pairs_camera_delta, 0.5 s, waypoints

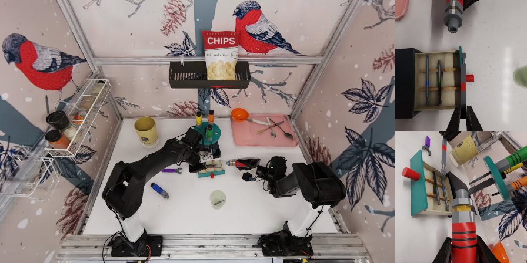R 207 160 911, -82 -27 50, 14 -95 -28, 26. L 33 166 867, 50 47 73, 10 80 -59, 6. Camera 885, 0 -65 -76

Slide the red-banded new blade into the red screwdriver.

R: position x=+0 y=+0 z=+0 grip=-26 | L: position x=+10 y=-21 z=-2 rotation rx=+3.7 ry=+0.8 rz=-1.0 grip=-6
